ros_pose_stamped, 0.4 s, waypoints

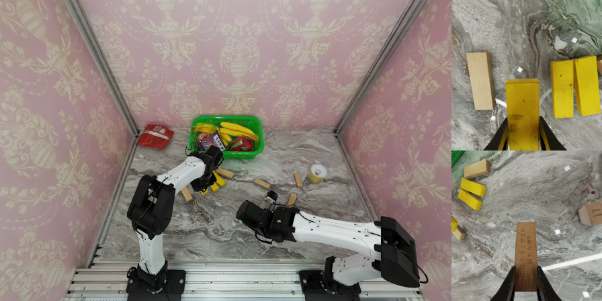R 193 -36 119, 50 18 -85, -39 -82 -41, 24. L 356 169 70, 20 17 -97, 51 -86 -5, 29. Camera -109 58 897, 62 0 -78, 0 -100 0
right_pose: {position: {x: 0.1927, y: -0.0355, z: 0.1187}, orientation: {x: -0.928, y: 0.251, z: -0.226, w: 0.159}}
right_gripper: {position: 0.0237}
left_pose: {position: {x: 0.3557, y: 0.1686, z: 0.0696}, orientation: {x: -0.957, y: -0.259, z: -0.118, w: 0.059}}
left_gripper: {position: 0.0292}

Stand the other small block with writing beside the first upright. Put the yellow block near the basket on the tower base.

right_pose: {position: {x: 0.1821, y: -0.0707, z: 0.1532}, orientation: {x: -0.885, y: 0.405, z: -0.114, w: 0.198}}
right_gripper: {position: 0.0000}
left_pose: {position: {x: 0.3545, y: 0.2029, z: 0.0653}, orientation: {x: -0.954, y: -0.269, z: -0.130, w: 0.037}}
left_gripper: {position: 0.0000}
